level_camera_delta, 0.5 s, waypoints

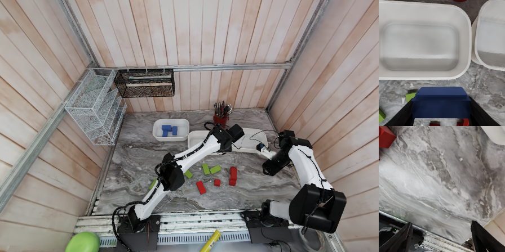R 394 769 340, -4 100 6, 82 0 57, 76. L 146 749 456, 5 90 44, 100 -7 3, 63. Camera 897, -2 78 63, 100 2 0

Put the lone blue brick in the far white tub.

R500500500500500500499 L336470614491503503459
